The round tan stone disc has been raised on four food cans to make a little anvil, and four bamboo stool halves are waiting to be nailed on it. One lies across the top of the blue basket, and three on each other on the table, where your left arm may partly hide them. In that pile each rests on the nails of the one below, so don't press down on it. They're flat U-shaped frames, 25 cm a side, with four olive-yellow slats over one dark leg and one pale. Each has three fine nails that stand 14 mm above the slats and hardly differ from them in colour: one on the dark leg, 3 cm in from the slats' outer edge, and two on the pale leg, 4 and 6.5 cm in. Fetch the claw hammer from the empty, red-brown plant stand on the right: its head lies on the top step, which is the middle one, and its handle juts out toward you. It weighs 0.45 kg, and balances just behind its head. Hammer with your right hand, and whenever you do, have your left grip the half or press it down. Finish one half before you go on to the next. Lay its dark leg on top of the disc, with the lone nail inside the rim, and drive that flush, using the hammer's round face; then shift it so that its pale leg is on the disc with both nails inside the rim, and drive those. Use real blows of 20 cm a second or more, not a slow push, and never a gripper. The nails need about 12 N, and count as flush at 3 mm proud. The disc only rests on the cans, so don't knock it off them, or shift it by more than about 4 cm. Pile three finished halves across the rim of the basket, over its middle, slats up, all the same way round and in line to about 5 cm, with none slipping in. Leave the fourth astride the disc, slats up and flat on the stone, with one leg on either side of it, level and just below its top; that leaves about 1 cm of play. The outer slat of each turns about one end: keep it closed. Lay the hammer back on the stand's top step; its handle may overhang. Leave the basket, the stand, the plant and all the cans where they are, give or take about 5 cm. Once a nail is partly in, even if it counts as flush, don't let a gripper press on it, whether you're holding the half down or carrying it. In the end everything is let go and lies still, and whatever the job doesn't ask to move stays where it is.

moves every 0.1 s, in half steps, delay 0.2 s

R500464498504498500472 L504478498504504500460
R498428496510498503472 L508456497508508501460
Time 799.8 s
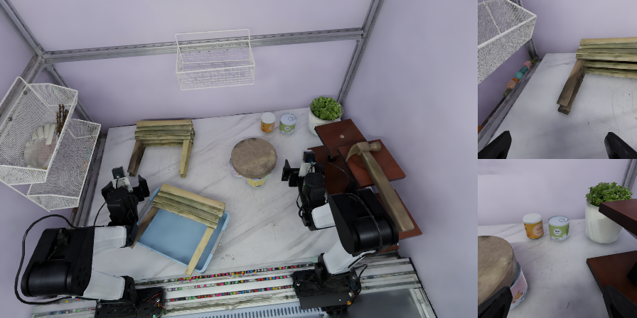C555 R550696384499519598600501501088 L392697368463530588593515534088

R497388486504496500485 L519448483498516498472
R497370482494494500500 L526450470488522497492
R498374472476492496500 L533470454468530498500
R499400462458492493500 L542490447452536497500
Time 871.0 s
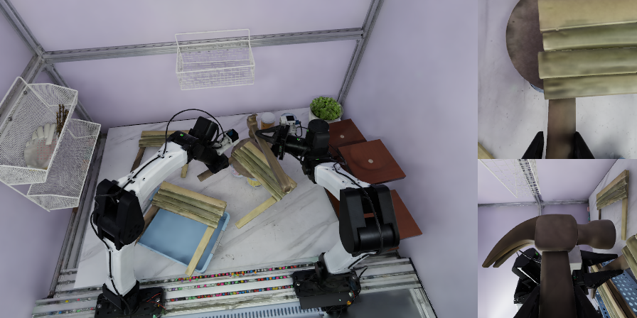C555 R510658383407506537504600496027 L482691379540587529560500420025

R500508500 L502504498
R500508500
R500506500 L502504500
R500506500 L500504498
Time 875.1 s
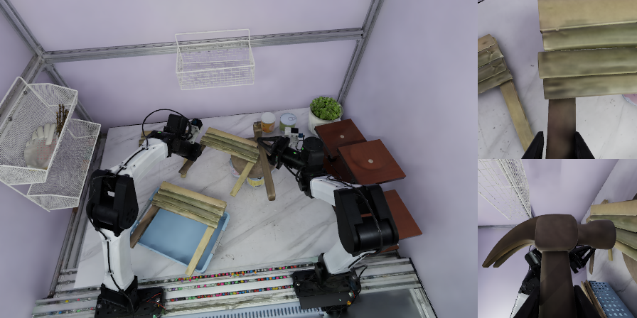C555 R512670385418507556505600496027 L453703401526586544589497454025

L496504498
L494504498
L494502498
R502598502498498500490 L494502498
R504694502498496500490 L496504498
R504580500494496498490 L494502498
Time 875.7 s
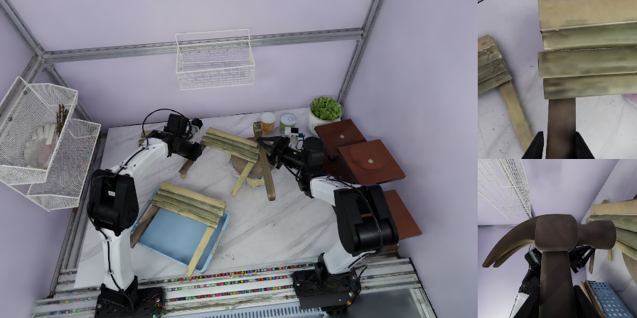C555 R512670386418506556505600497027 L454703401526586543588497453025

R501400490494496500490 L496504498
R499360484484500501490 L496504496
R493384483 L496504496
R489464479492500501490 L496502496
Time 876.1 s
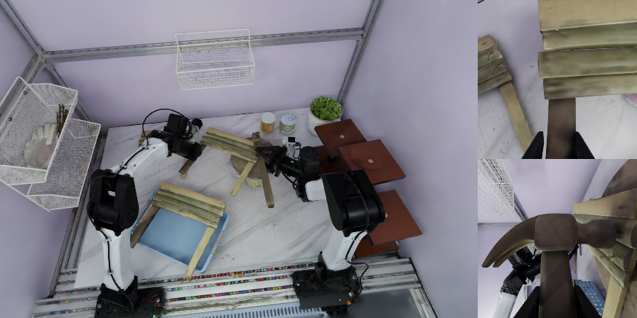C555 R511673385417506555506600499027 L453703401526586543588497454025

R486540477474500498490 L496502496
R484548477472500498490 L496504496
R486526477482502499490 L496504498
R493604485492502501490 L496504496
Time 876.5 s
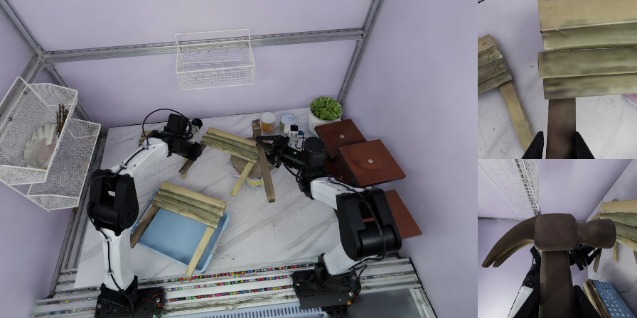C555 R510667383416504555506600501027 L453703401526586543588497454025

R501694490 L496502496
R502576494 L496502496
R500398494 L496502498
R514346501484504501490 L500482506504500500490
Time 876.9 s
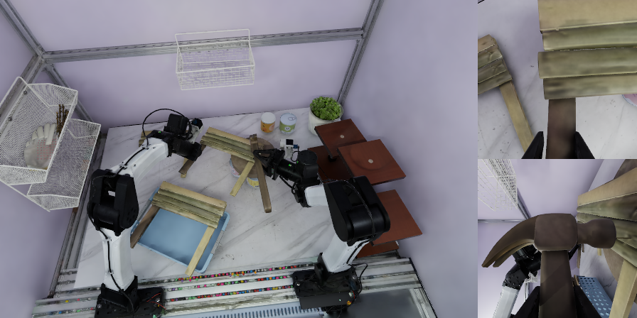C555 R508684381416506554507600500027 L453703401526586544589497454025

R519356513 L503460516510500499490
R532418528490500499490 L501438514508500501490
R544484537472500496490 L500422506
R540502531470500496490 L502426498500500496490
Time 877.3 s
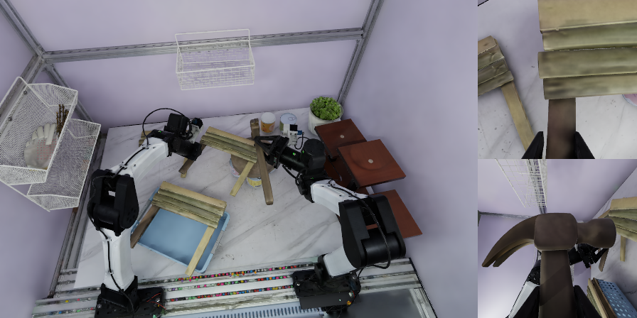C555 R510660381416499555504600508027 L453702401524586544588499453025

R529484522480496499490 L511434491497500490490
R511480509488494499490 L518446495499502484490
R500486502492492499490 L524456500501502480490
R496492498494494500490 L530462504504502478490
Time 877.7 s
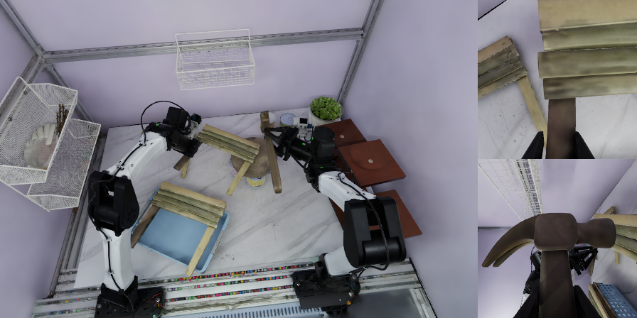C555 R517659387419506558506600498027 L450696400516589542589506454025

R496494498496494500490 L530462506504502478490
R498490500 L532462506506502478490
R498488500 L532464508506502476490
R496488500 L531466510508504478490
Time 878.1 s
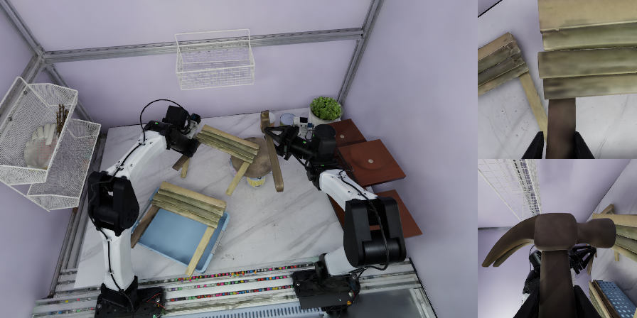C555 R517659387418508557506600495027 L449696399515590541589506454025

R498490500 L529466510508504478490
R498496500 L529468510507504480490
L523470510507502482490
L517474509507502486490
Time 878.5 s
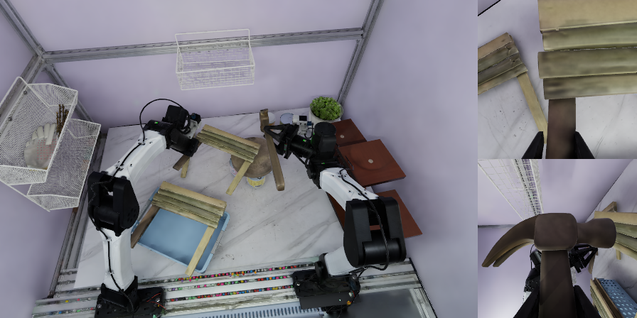C555 R517657386417508555506600496027 L451695399518589541589503454025

L512480507507502492490
L506482504504502496490
L500486502
L498488502
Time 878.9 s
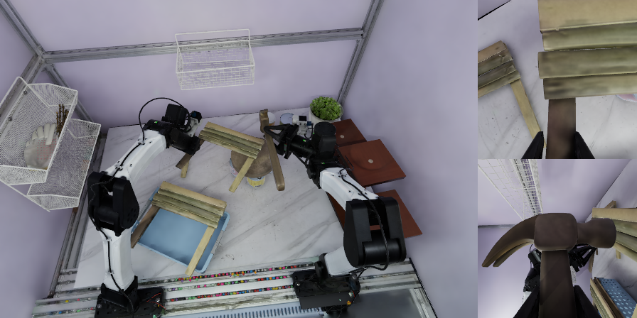C555 R517657386417508555506600495028 L453693400523588542588499453025

L496494500
L496494498
L496494498
L496494498
L498496498
hold
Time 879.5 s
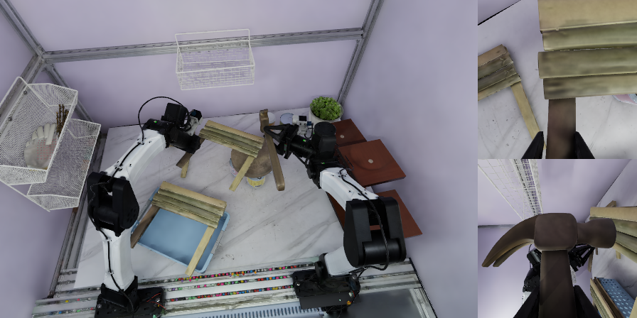C555 R517657386417508555506600495028 L454692401524587543588498453025

L498502498
L498504498
L498504498
L498504498
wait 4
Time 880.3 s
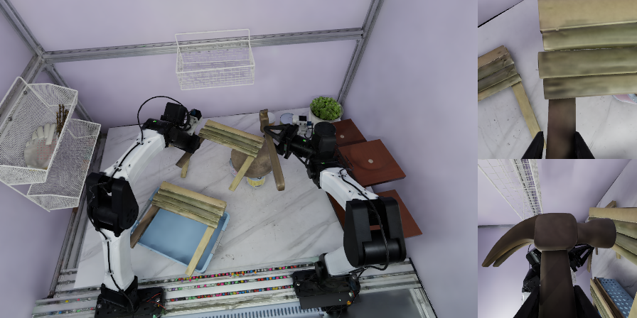C555 R517657386417508555506600495028 L453691400524587543588499453025

R492496499500496502490 L493488491
R484490497500490502490 L489472481
R470482492500480502490 L473456452500498500490
R455476483498472502490 L459446427502496498490
R446478474496466502490 L443464392
R442484470494462502490 L434488377500496498490
R454496475490468499490 L435510373500498498490
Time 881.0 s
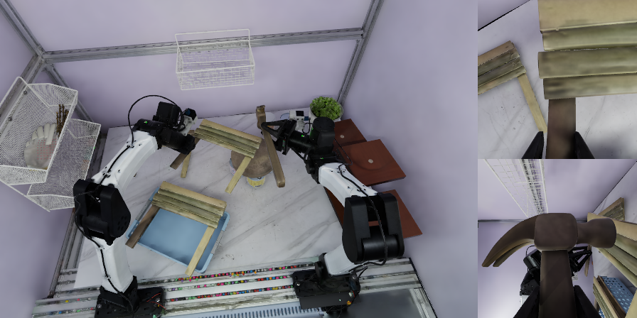C555 R513653387413506549506600498028 L449684393524586544589499454025

R465504480488474499490 L438520379502498496490
R479510483488484499490 L444518384504500494490
R487514485490490499490 L446514386505500492490
R491516487490494497490 L448510386505502492490
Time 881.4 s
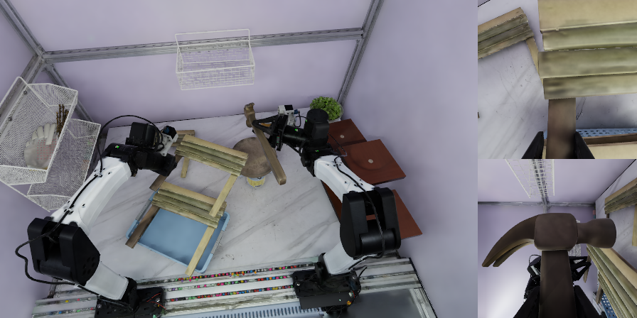C555 R507649385407505537505600500027 L436681370521586546591500457025

R493516489492494497490 L448514384505502492490
R493514491492494497490 L454530387500504494490
R495512492494494500490 L458546387494506494490
R495510492494496500490 L476568414492508493490
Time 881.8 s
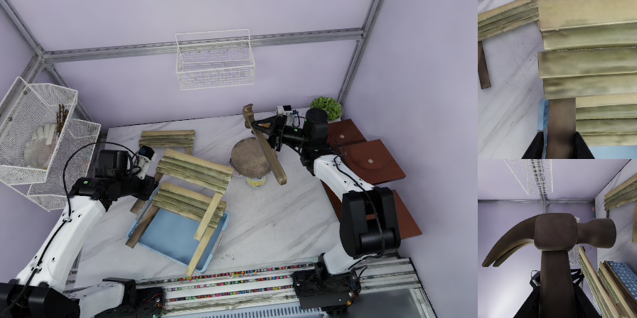C555 R506650384407506535506600498027 L424679351521582553592502461025

R496508494 L490582439490508493490
R498506496 L506584466491510491490
R500506498 L511574485493510491490
R500504500 L510558499499508492490
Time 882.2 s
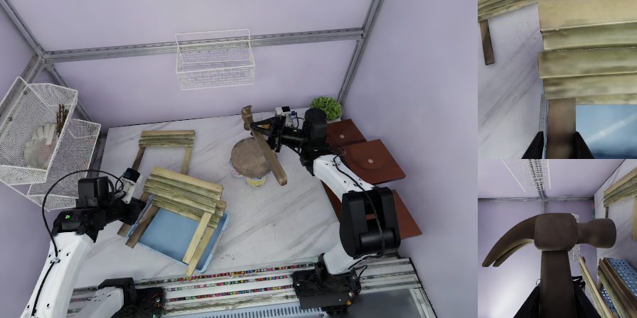C555 R506650384406507533506600497027 L418685337521582554593502462025

L510552503503506492490
L510550503503506492490
L510550501501506492490
L512538503501506492490
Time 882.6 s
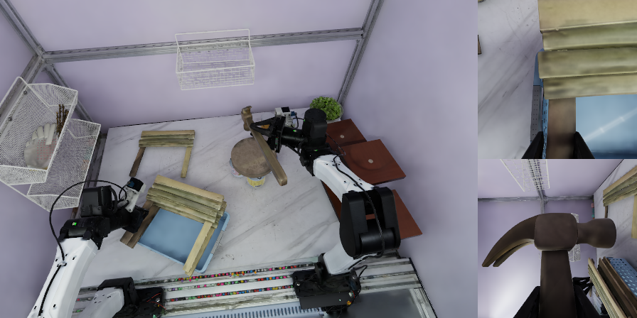C555 R506651383406507533506600496027 L417694334522582553592501461025

L512526503499504492490
L512518503499504492490
L512518501497504492490
L512520499497504492490
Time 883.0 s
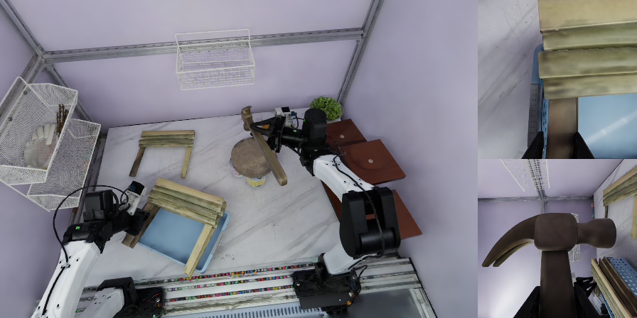C555 R506651383406507533506600496027 L417696334522581554592501460025

L512520499495504492490
L510520499494504494490
L508516499494502496490
L504510498
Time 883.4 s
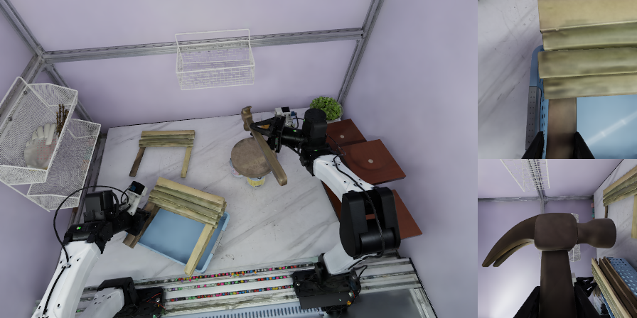C555 R506651383406507533506600496027 L418697335524580554591500459025

L502504498
hold
hold
hold
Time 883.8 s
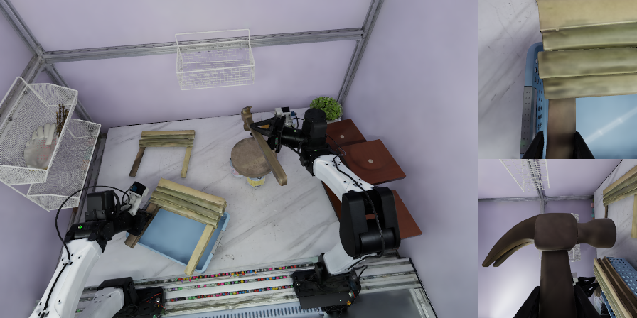C555 R506651383406507533506600496027 L419698335526581553591498459025

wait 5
L500502500500500500518
L500502500500500500518
L500502498500500500516
L496504496
L494506494
L494506494
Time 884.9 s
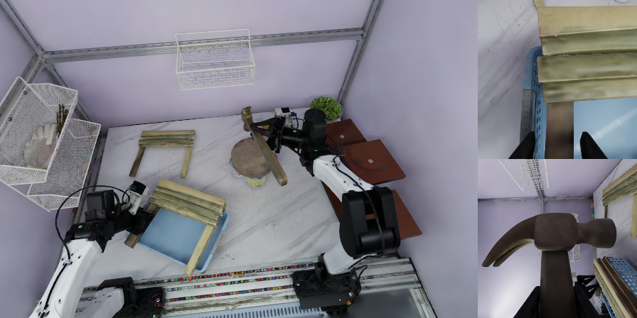C555 R505651383406507533506600495027 L419697335528580554591497458042

L496506494
L496506494
L494482502502498504500
L491458509508498503500
L492424503506500502500
L492394499
L485394517500496502500
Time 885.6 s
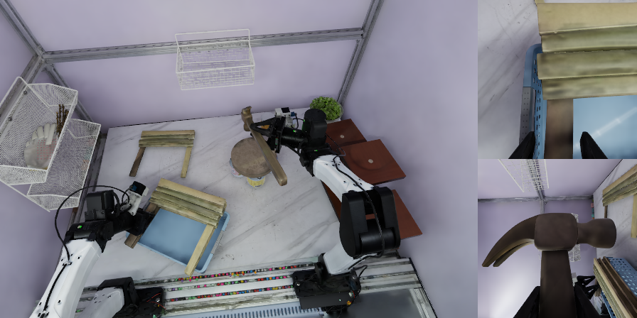C555 R506651383406507533506600495027 L419696335527580553591497459042

L478416531492492499500
L465458570488488499500
L453490603486482499500
L447504623490480501500
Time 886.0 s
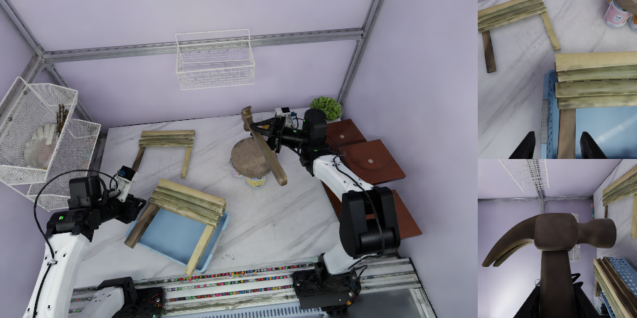C555 R506651383406507533506600496027 L416679340525578557592500461042

L444496638500478504500
L442484644510476505500
L440486648512476505500
L440504640510476505500
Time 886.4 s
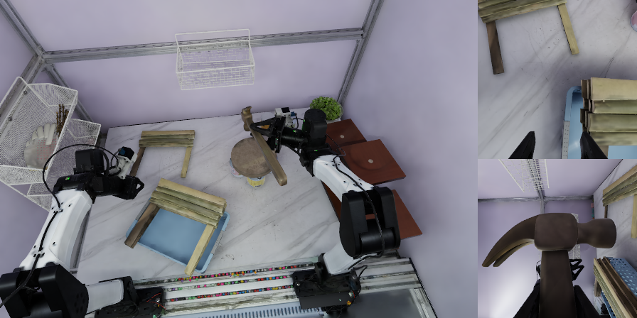C555 R506651383406507533506600496027 L410683357521584549595495469042

L441516634508476505500
L445528627508476505500
L445532623508478505500
L448540617508478505500
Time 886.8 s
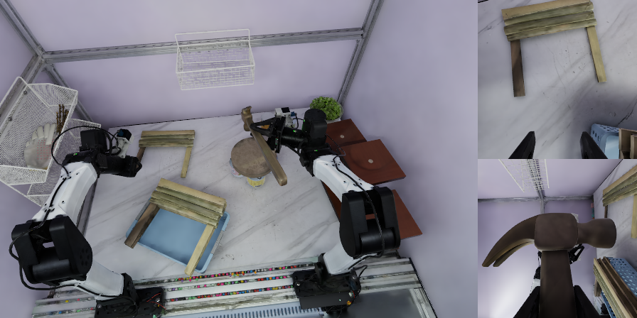C555 R506651383406507533506600496027 L401688379514585551598496479042

L448544611508480505500
L449546607508480505500
L449548605508480505500
L451548601506480502500
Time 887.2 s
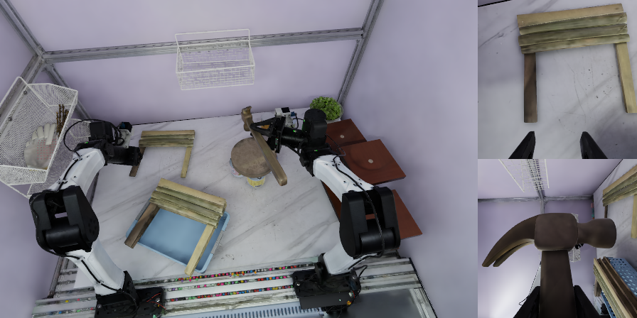C555 R506651383406507533506600496027 L396697393510585551599497486042

L453548595506482502500
L461538577506484502500
L466530560506486502500
L475512540506490502500
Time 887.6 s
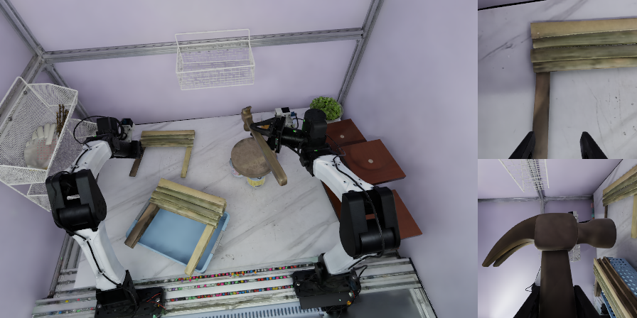C555 R506651383406507533506600496027 L391707407505585552600498493042

L480500529506492502500
L485496521506494502500
L485498519506494502500
L485498517504496502500
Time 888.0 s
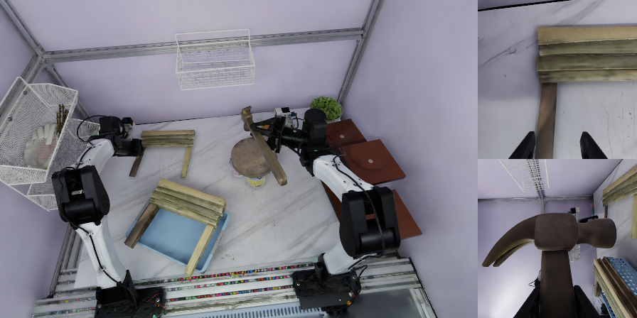C555 R506651383406507533506600496027 L389709411503585552600498496042

L487498517504496502500
L489500513
L491504507
L498506502
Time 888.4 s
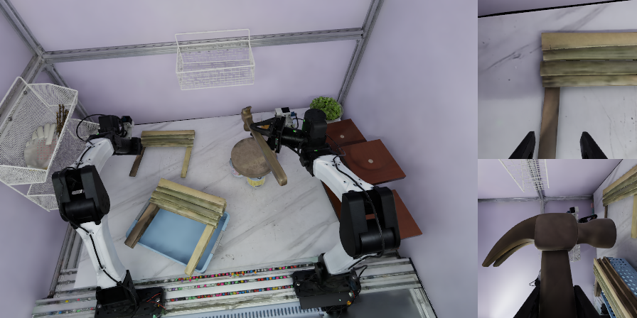C555 R506651383406507533506600496027 L388709412502584554600499498042

L498502502
hold
hold
hold
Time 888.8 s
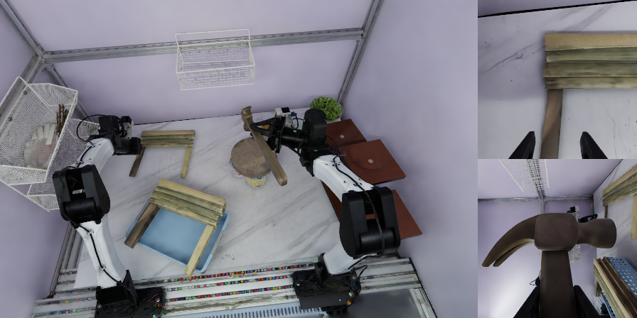C555 R506651383406507533506600496027 L387709413501584554600499499042

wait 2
L497524512500504500500
L493544520502508500500
L492558526502512498500
L495554518500512498500
L501538514502512498500
L507520513504510498500
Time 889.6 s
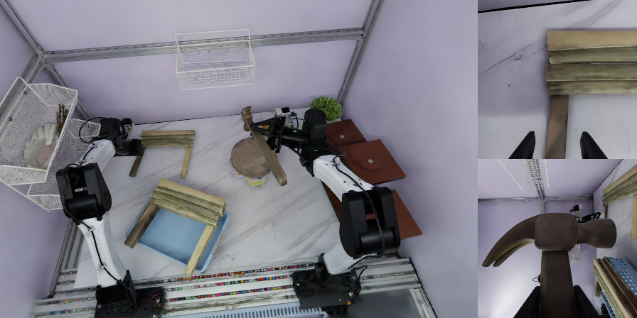C555 R506651383406507533506600496027 L385717415502585553600499498042

L511514511506508498500
L512516507504508498500
L510522503502506498500
L512528497500506498500
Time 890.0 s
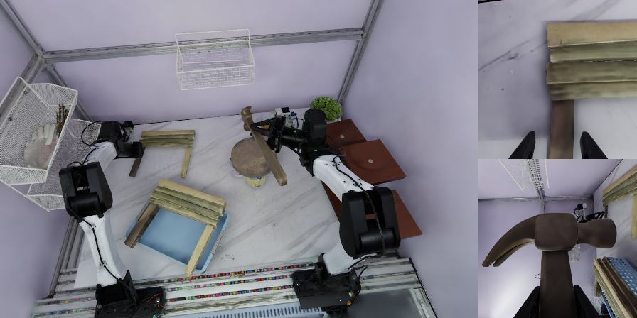C555 R506651383406507533506600496027 L384720417503584555600499496042

L513534493498506498500
L513538489496506498500
L513534489496506498500
L513530487494506498500
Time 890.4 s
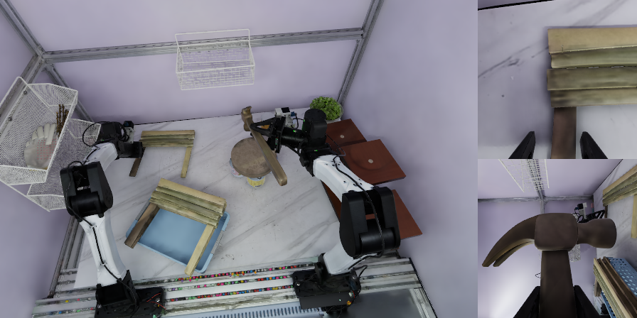C555 R506651383406507533506600496027 L384722418503583556600500496042

L513524487496506498500
L513520487496506498500
L513520487496506498500
L513520487494506498500
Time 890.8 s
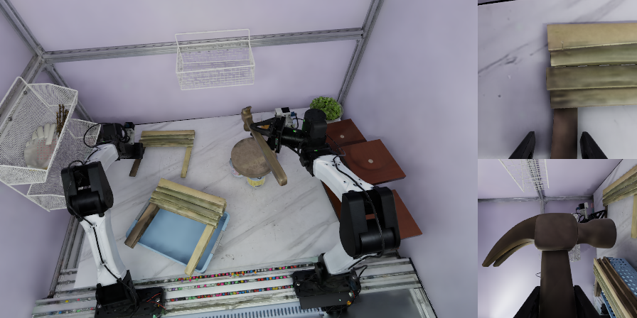C555 R506651383406507533506600496027 L384723418503583556600500496042

L513516489496504498500
L509510493
L506506494
hold
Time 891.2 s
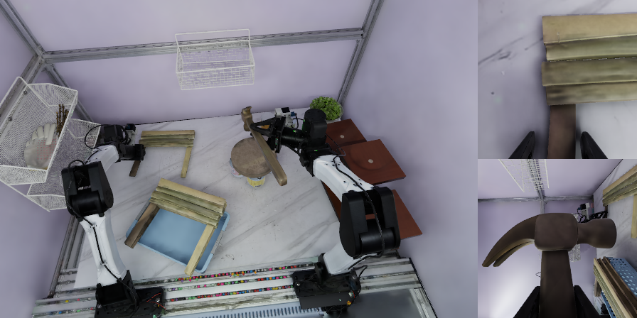C555 R506651383406507533506600496027 L385726417504584555600499494042

hold
hold
hold
L500498500500500500460
L500498500500500500460
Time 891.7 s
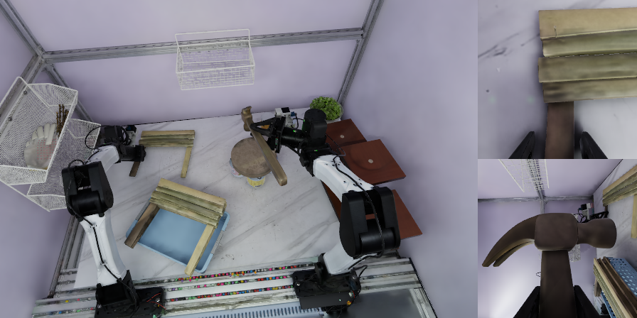C555 R506651383406507533506600496027 L385726417505584555600498494042

L502500500498500500475
L500498500500500500475
L500498500500500500475
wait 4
L497474510506500500490
L497448520512500503490
L503410520512500503490
L508372523514502503490
L541344515514506503490
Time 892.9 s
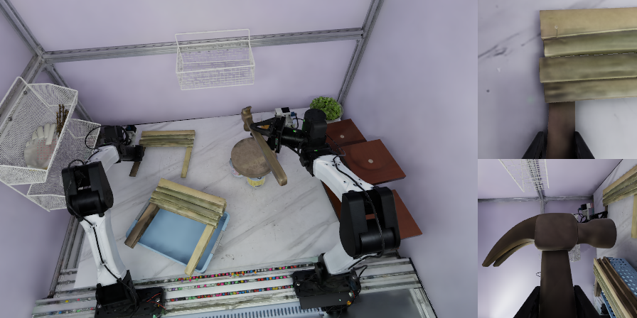C555 R506651383406507533506600496027 L385726416505584554600499493025

L574322509514512501490
L604312501514516501490
L619314496514520499490
L621332488512520499490
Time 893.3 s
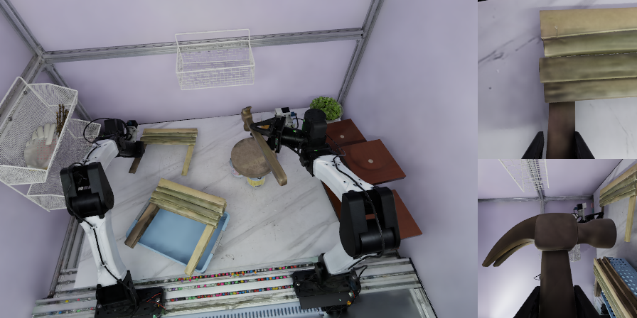C555 R506651383406507533506600496027 L393713415507586551599498488025

L618352478506518498490
L624374478506516498490
L630386479508518499490
L638400479512518499490
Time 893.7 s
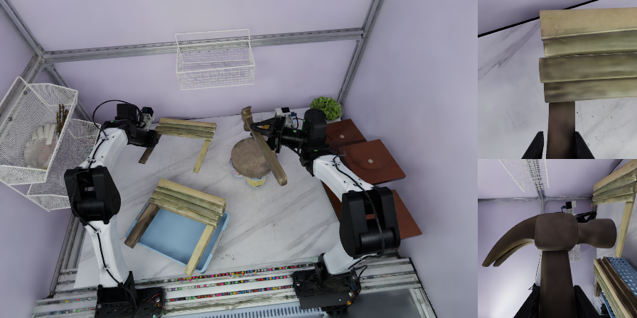C555 R506651383406507533506600496027 L414698413514587548597498475025

L642406482514518497490
L640408482518518497490
L637406483520520495490
L632410473521524493490
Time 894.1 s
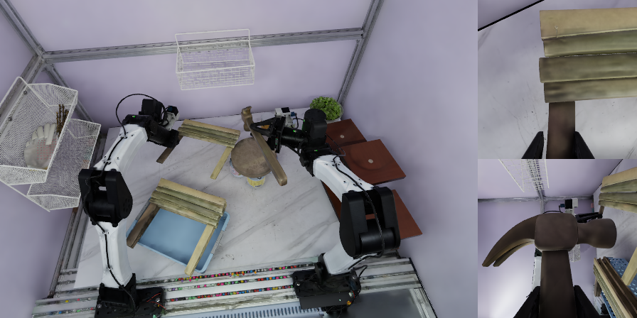C555 R506651383406507533506600496027 L438695407520589542592498461025

L629412463519528493490
L624420446519536493490
L619426430517542493490
L616436416517548491490
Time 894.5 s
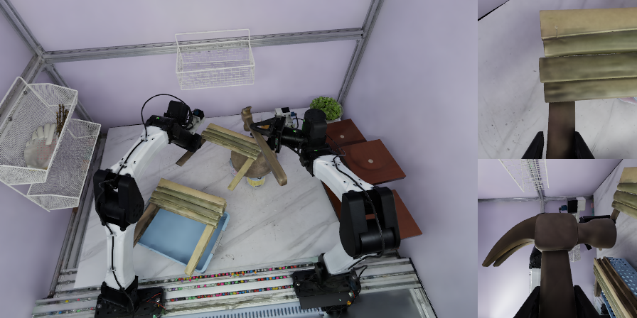C555 R506651383406507533506600496027 L459694400526589538584498446025

L616444410515552489490
R500516500 L601464425515546489490
R500532500 L588480444515540487490
R500552500 L558496476517526485490
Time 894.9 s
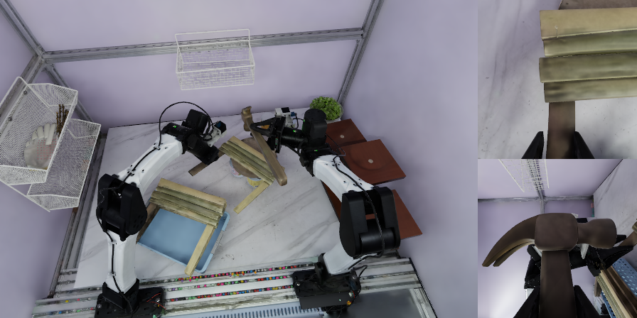C555 R506651383406507533506600496027 L476694384533590528568498427025

R500566502 L534502498517514485490
R500568502 L519494513517506485490
R500564502 L515500511513504487490
R500546502508500501490 L512504507509502489490
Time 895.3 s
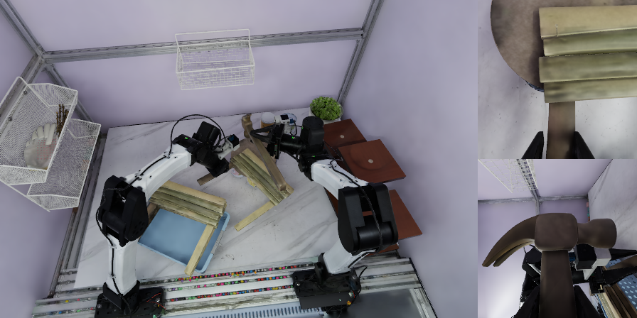C555 R506662383406509533506599492027 L482701380537589527560499420025

R502532502510500501490 L508508503507502490490
R500510502512500501490 L504502498505500492490
R500498502512500501490 L502496496
R500494502510500501490 L502496496
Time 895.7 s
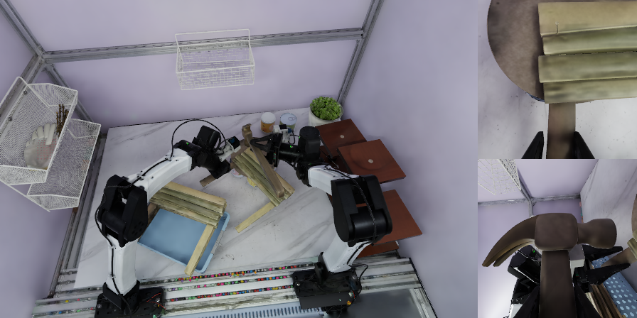C555 R506670383406509533507599491027 L483703381540586530559501419025

R500496502508500501490 L502496496
L502496496
L502496496
L502496496
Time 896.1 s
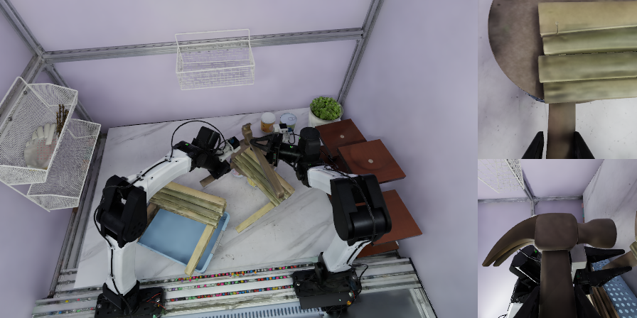C555 R506669383406507533506600496027 L483703381541586531559501419025

L502496496
L502496496
L502496496
L500494496
